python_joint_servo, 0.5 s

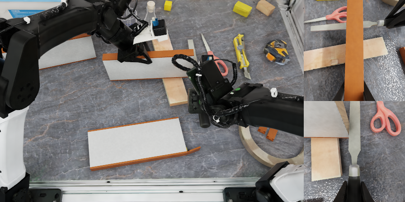R joints 36 78 35 -14 19 29, 281 -165 56, 60 3 -80, 4 -100 -1, 20. L joints -28 122 99 -45 34 54, 383 -12 109, 0 -63 -78, -100 1 -1, 22. Camera -119 -8 727, 50 -2 -87, -1 -100 2
right.servo_j([0.634, 1.357, 0.604, -0.247, 0.335, 0.500])
right.gripper.move(0.020)
left.servo_j([-0.496, 2.124, 1.726, -0.779, 0.602, 0.939])
left.gripper.move(0.022)

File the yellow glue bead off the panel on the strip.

right.servo_j([0.511, 1.364, 0.601, -0.212, 0.257, 0.368])
right.gripper.move(0.000)
left.servo_j([-0.494, 2.159, 1.716, -0.834, 0.574, 0.945])
left.gripper.move(0.000)
